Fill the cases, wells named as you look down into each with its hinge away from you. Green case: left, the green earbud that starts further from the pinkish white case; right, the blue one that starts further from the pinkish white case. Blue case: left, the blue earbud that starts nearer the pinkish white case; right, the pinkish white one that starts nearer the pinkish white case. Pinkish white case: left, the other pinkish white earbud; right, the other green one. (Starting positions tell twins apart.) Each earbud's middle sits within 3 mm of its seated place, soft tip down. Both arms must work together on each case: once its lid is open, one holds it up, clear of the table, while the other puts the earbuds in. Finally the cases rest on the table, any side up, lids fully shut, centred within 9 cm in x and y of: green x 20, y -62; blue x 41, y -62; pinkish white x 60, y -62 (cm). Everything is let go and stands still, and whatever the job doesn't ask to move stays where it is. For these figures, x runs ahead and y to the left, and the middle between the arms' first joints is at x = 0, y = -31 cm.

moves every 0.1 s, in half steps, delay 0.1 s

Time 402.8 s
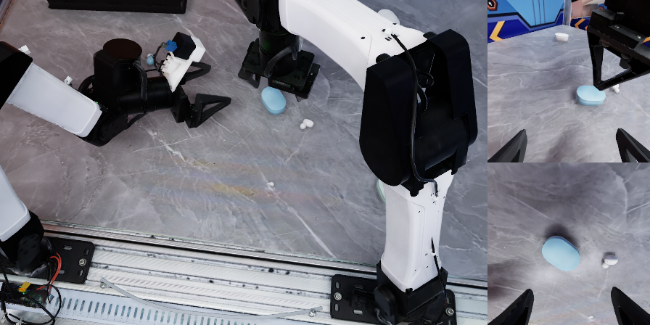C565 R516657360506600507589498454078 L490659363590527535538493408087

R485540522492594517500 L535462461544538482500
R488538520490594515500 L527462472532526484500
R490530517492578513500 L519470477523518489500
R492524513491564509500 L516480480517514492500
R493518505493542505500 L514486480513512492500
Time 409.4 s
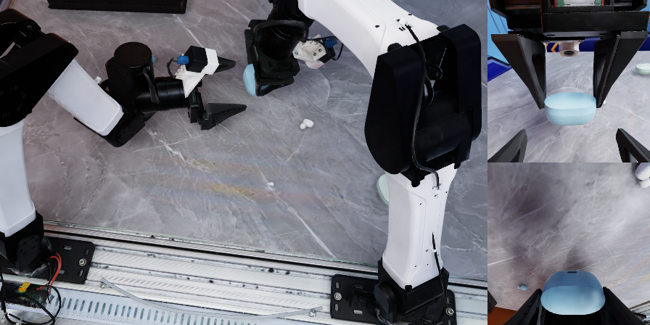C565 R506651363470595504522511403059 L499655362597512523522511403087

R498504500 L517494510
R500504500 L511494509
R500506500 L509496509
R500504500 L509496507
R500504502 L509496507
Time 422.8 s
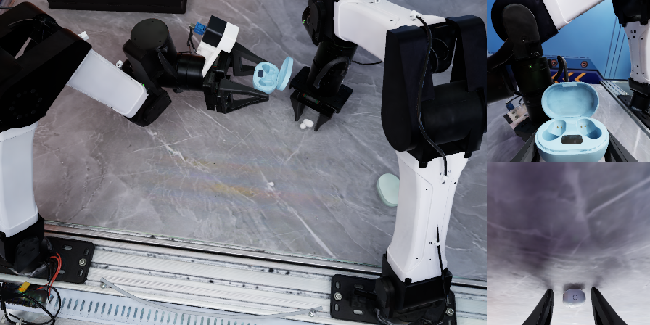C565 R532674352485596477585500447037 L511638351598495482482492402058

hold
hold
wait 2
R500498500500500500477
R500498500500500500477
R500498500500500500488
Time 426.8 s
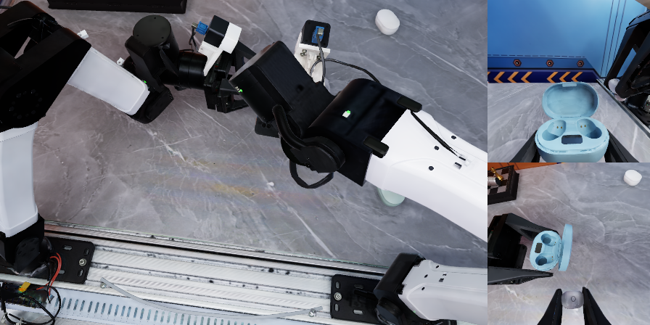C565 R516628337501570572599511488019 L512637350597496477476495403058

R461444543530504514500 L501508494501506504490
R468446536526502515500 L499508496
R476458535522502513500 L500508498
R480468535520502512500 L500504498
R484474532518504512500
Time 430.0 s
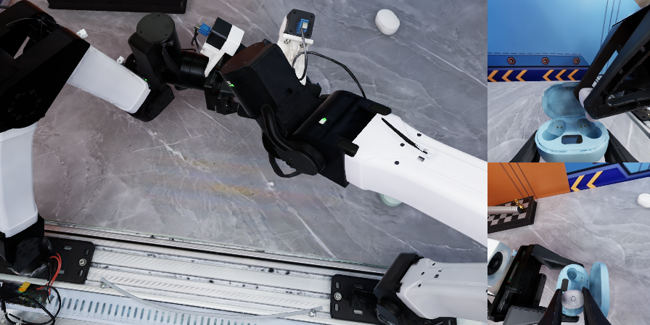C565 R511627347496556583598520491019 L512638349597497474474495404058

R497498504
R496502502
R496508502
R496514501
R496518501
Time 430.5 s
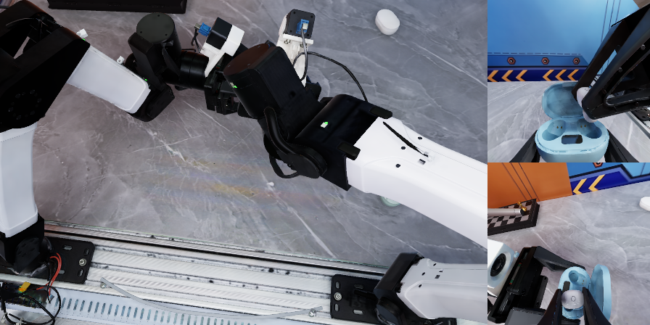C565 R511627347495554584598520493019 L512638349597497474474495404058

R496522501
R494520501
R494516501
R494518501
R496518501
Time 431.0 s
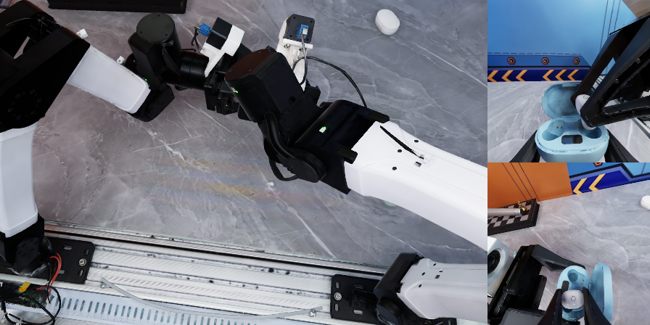C565 R511629347494553584597521493019 L512638349597497474474495404058

R496518501
R498516500
R498516500
R498516500
R496516501
R498514500
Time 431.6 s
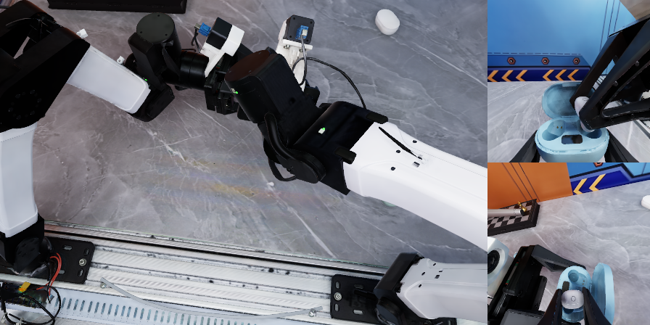C565 R511630348495553584597521493019 L512638349597497474474495404058

R500512498
R502508498
R501506496
R502506498
R502506498
R502506498
R502506498
R502506498
R502506498
R502506498
R502506498
R502504498
R502504498
R502506498
R499506496
R499508494
R499508494
R499506496
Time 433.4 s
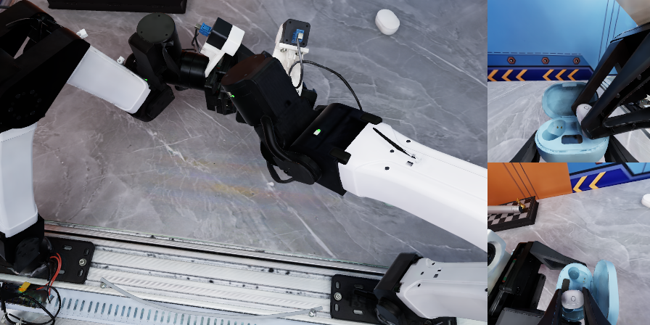C565 R510632347495555584598519494019 L512638349597497474474495404058

hold
R502496502
R502496502
R502496502
R502496502
R502496502
R502496502
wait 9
R500498502
hold
hold
hold
hold
R500498502500500500514
R500498502500500502506
hold
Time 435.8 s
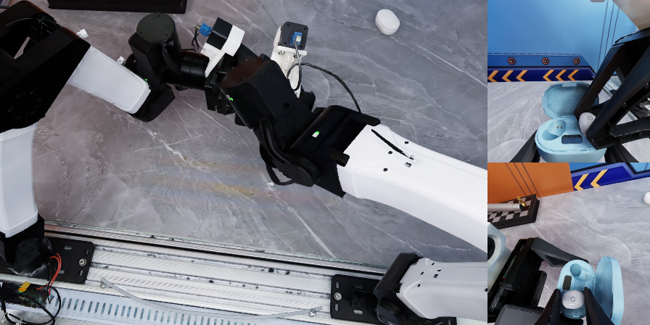C565 R509632347493554584598521495029 L512638349597497475474495403058

R506502501
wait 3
R504492499
R504484499
R508462499
R514438498
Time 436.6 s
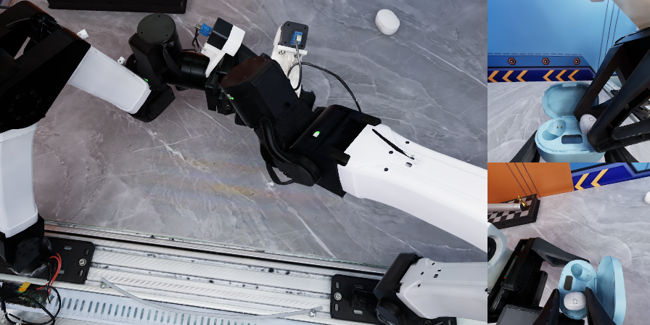C565 R510632346494556583598519494025 L512638348597497474474495404058

R531430522502498500500
R546434545
R545452549504494498500 L500504502
R535474554501488494500 L501504504
R508472562502476498500 L501504510
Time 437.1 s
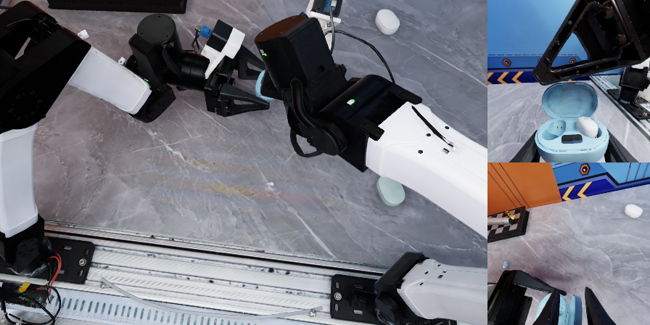C565 R523624354501557582598517487025 L512637347596497471471496404058

R497464575504472501500 L501504510498494500490
R487460590507470505500 L495496505498494500490
R474458596509466505500 L484488500
R466458599509462507500 L477480493
R457462602511460507511 L462464483
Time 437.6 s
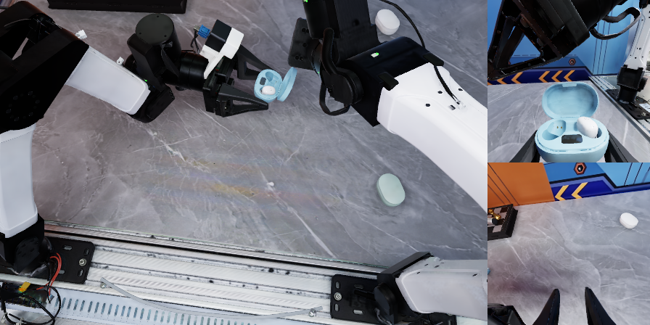C565 R530625368498562579599513492025 L510636346596497471471497404058

R448464601513458506511 L450456474
R440468602515458504506 L442454469494498503490
R430474598515456504500 L439456467493498505490
R421480595517456504500 L441462465491500507490
R417484591517456504500 L441466463489500507490
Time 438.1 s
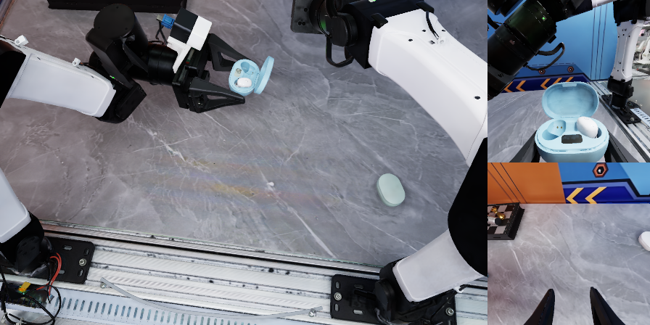C565 R528627384488564576599512506035 L501624341596495473474501404058

R408490582519456504500 L443466463489502507490
R400494573519456506500 L443470463487502510490
R395496566521458505500 L443472465485502510490
R390500556521458505500 L454484472485500510490
R381502547521460505500 L465496478483500510490
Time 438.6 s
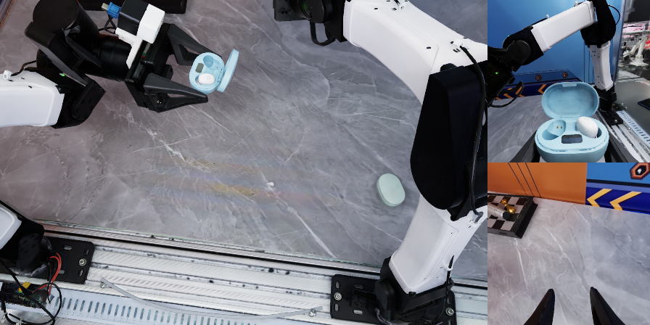C565 R517636398476565572597510524035 L487609332596495473473505404058

R374504538523458507500 L474508485481500510490
R399488531521466507500 L485518494481500510490
R400488525521468509500 L492522499483500508490
R398490523523470509500 L498522502485500508490
R382500521523468509500 L501522504485500508490
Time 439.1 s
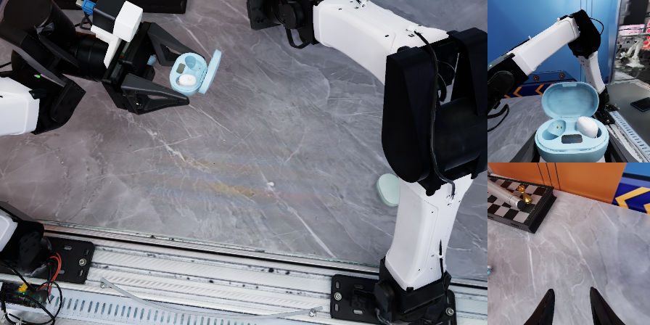C565 R505643401467564570593508537035 L484608330596496472472502404058

R397496517521470509500 L501522506487500506490
R397500511519472510500 L501520506489498505490
R397496511521472509500 L501518506491498505490
R386502510523470509500 L501516506492498503490
R400496507521474509500 L501512506
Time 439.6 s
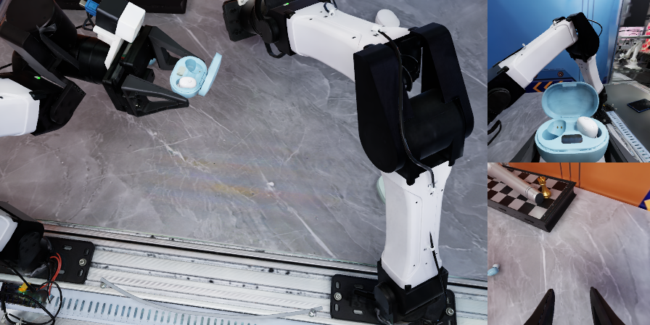C565 R492651401460562567588506547035 L484609330596497472472497404058

R397500501519474510500 L501508504
R397500499522474511500
R387508496522472511500 L500494502
R403502496520474512500 L500494502
R400502493520476512500 L500496502
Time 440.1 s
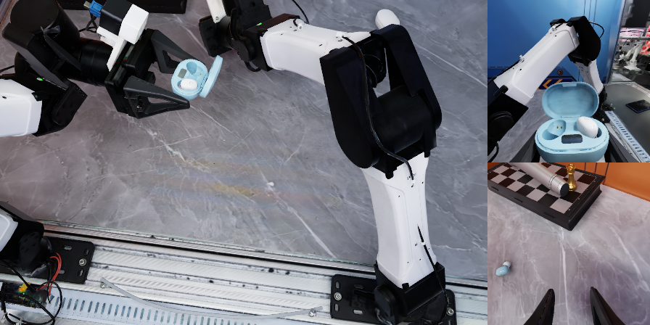C565 R480660398455561565584504555035 L484611330596497473473495404058

R398498491522476511500
R388504488522474511500
R404500488520478512500
R405498484518480512500
R414490487518482512500
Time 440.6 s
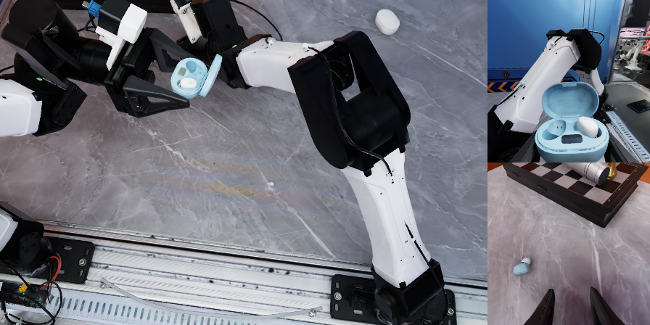C565 R468666394449559562579502562035 L484610330596496473473496404058

R414492487518482512500
R418494486518484512500
R422492486515484510500
R434484492516486512500
R439480496516488512500
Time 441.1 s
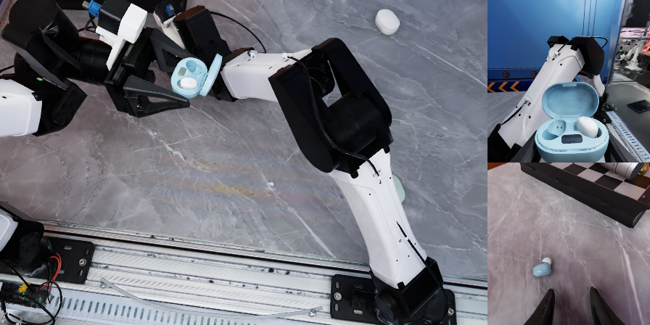C565 R461670391447558561576501565035 L484610330596496473473496404058

R443478497516488512500
R443482495514488512500
R440484491513486510500
R440484491513486510500
R440482491513486510500
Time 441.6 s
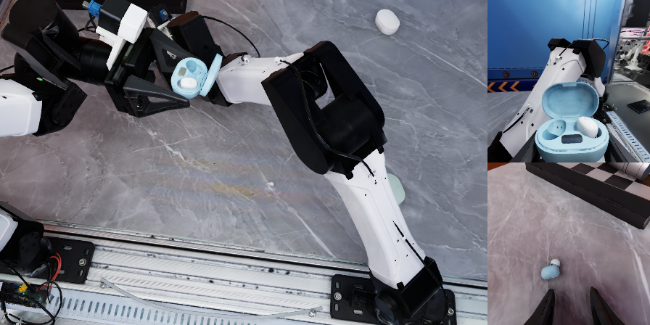C565 R459671390446557562576500565035 L484610330596496473473496404058

R445480493514488512500
R449478496514488512500
R453478498512488513500
R455480498511490511500
R457480497511490511500
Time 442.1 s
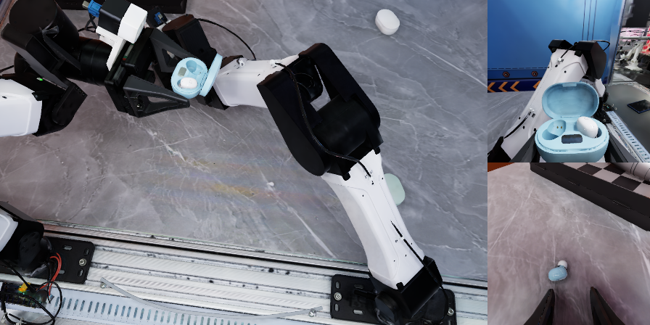C565 R457671389446557562575500566035 L484610330596496473473496404058

R455480498511490511500
R461480497509490511500
R474482499507492507500
R486484502505494505500
R494490503
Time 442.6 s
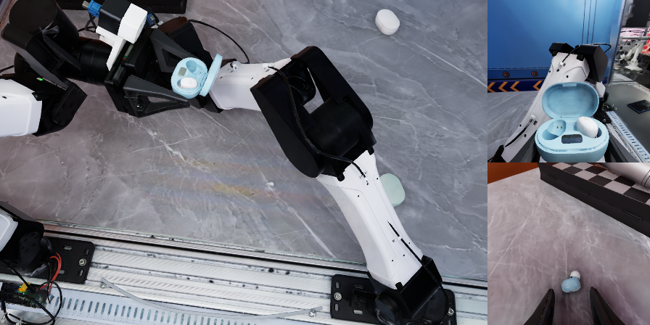C565 R452669389441552563573499569035 L484610330596496473473496404058

hold
R502504500
R504504499
R504504499
R502506500
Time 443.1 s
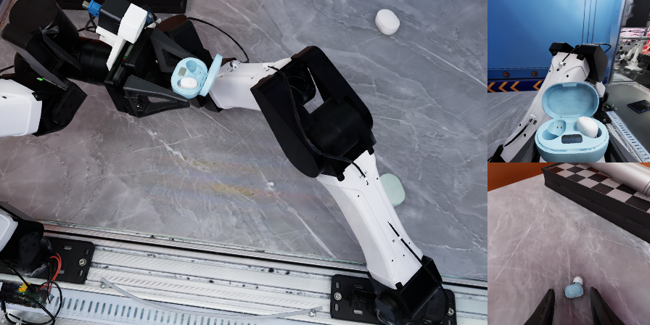C565 R451668389440551562572500570035 L484610330596496473473496404058

R502504500
R502504500
R502504500
R502504500
R502504500
R499506504500498500500
R495508509500494500500
R493514511
R496514513
R498514512500496498500
R497512510
R497510508
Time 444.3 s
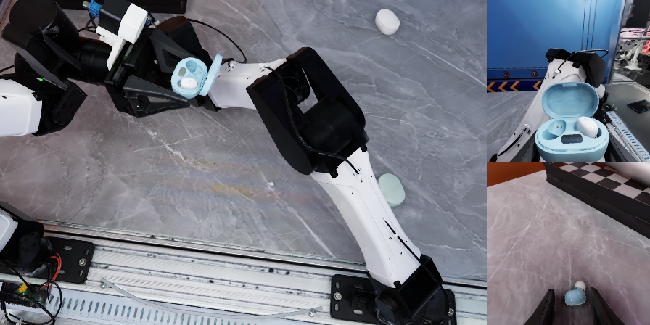C565 R449671391438551560569500572035 L484610330596497473473496404058

R499512506
R501508506
R502504504
R502500504
R502498504
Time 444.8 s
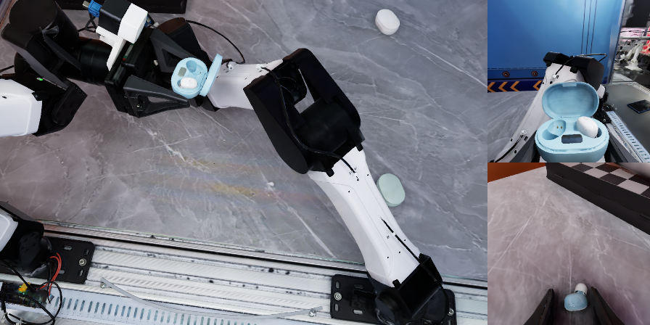C565 R449673391438551560569499572035 L484610330596497473473496404058

R502498504
R504498503
R504498503
R502500502
hold
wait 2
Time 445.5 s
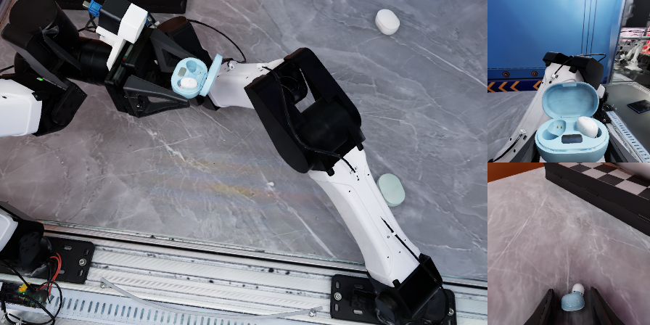C565 R449673392438551560569499572035 L484610330596497473473496404058

R500498500500500500479
R500498500500500500479
R500498500500500500489
R500498500500500500495
R500498500500500500495
